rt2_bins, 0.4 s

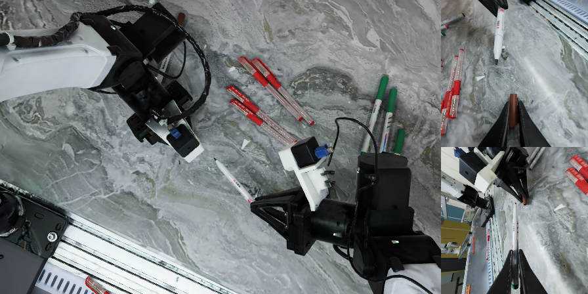R 177 -62 75, -16 85 -50, 63 -30 -72, 9. L 224 84 24, -27 -68 -68, -90 43 -6, 13. Camera 145 -10 746, 13 6 -99, 41 -91 0

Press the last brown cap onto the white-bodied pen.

0 128 128 128 128 128 128 255 130 125 146 118 110 125 255
